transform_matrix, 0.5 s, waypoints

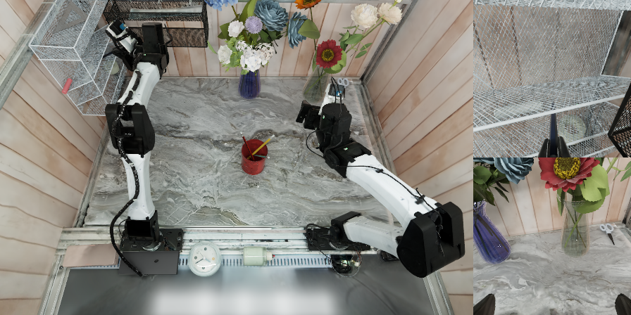R 367 -236 252, 95 -8 -30, -11 -99 -10, 94. L 578 440 290, 33 93 -14, 94 -33 5, 6. Camera -158 26 881, 48 0 -88, 0 -100 0
right matrix: 0.292 -0.112 0.950 0.367 -0.133 -0.988 -0.076 -0.236 0.947 -0.104 -0.303 0.252; gripper: 0.094
left matrix: 0.005 0.943 0.334 0.578 0.148 -0.331 0.932 0.440 0.989 0.045 -0.141 0.290; gripper: 0.006

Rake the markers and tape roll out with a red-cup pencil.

right matrix: 0.291 -0.113 0.950 0.367 -0.133 -0.988 -0.076 -0.236 0.947 -0.104 -0.303 0.252
left matrix: 0.030 0.949 0.314 0.570 0.149 -0.315 0.937 0.446 0.988 0.019 -0.150 0.284; gripper: 0.000
